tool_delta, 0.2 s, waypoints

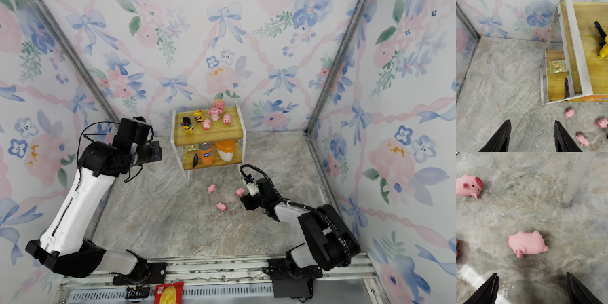R 66 854 404, -46 71 53, 82 11 57, 69. L -291 526 432, -5 71 70, 99 -3 11, 48. Camera 892, -3 78 62, 100 3 0

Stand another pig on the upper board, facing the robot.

R511495502502506498501 L493474501501501499501
